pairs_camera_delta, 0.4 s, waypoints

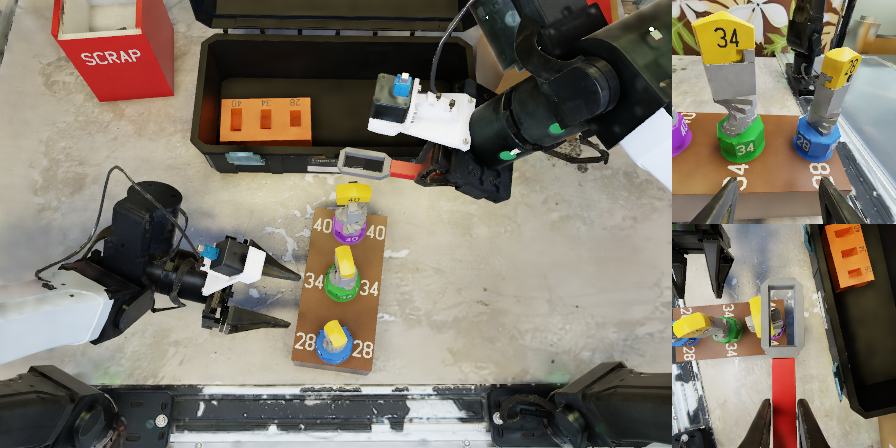R 98 -57 534, -45 22 86, 20 -92 34, 16. L -63 92 622, 95 26 16, -17 89 -43, 56. Camera 721, 2 -35 -94

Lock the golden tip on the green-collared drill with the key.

R: position x=-8 y=+11 z=+16 rotation rx=-0.6 ry=-5.9 rz=-10.5 grip=-16 | L: position x=+17 y=-82 z=+8 rotation rx=+4.8 ry=+3.5 rz=-9.6 grip=+2
